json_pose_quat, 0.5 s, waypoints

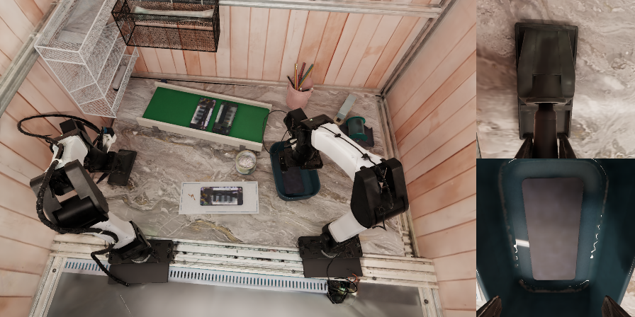R 247 -213 98, -1 0 -100, 6 -100 0, 86. L 280 427 74, 19 -7 -98, -12 -99 4, 23. Camera -151 0 942, 46 -2 -89, -3 -100 0
{"right": {"position": [0.247, -0.213, 0.098], "rotation": [0.001, 0.999, 0.032, -0.006], "gripper": 0.086}, "left": {"position": [0.280, 0.427, 0.074], "rotation": [0.028, 0.993, -0.058, 0.099], "gripper": 0.023}}

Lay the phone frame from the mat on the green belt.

{"right": {"position": [0.247, -0.213, 0.099], "rotation": [0.003, 0.999, 0.034, -0.007], "gripper": 0.087}, "left": {"position": [0.266, 0.423, 0.099], "rotation": [0.029, 0.993, -0.058, 0.099], "gripper": 0.052}}
